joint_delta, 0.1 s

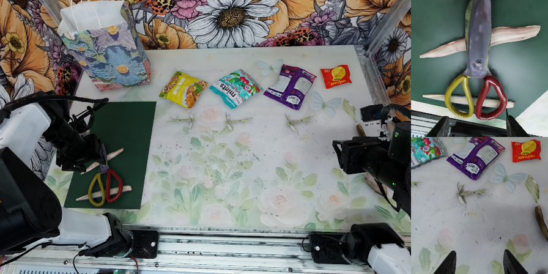R joints 4 37 33 -38 -3 -3, 234 -279 160, 73 11 -67, 14 -99 0, 46. L joints 26 89 62 -72 -1 4, 203 401 88, -15 -6 -99, 35 -94 0, 56. Camera -20 30 702, 45 7 -89, 3 -100 -6

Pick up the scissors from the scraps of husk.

R500500500500500500499 L497543508527501497499
